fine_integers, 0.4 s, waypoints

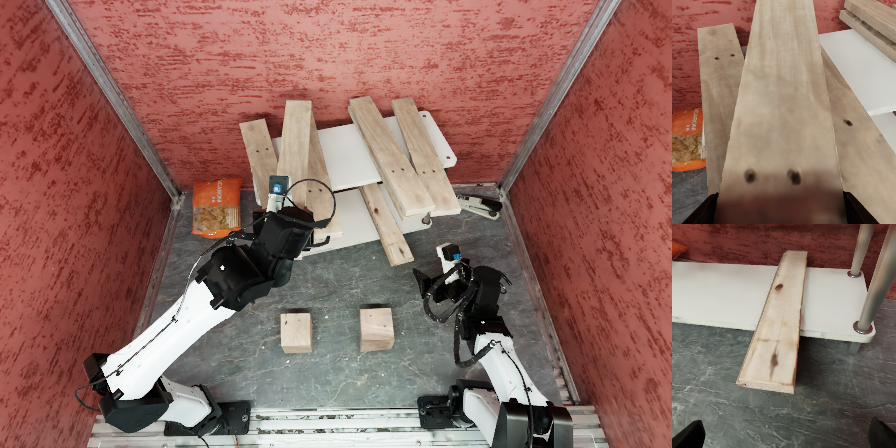R 324 -264 160, 84 38 -38, 39 -92 -3, 92. L 326 77 416, 91 -4 -41, -5 -100 -2, 65. Camera -99 -18 1005, 56 0 -83, -3 -100 -2
32371,-26436,15997,-23802,-4627,-15748,9186,32603,7671,41606,26252,-806,17007,6502

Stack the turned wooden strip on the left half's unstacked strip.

37121,-22955,15393,-25342,-3791,-15140,9320,34837,10418,43926,27171,2768,17699,4683
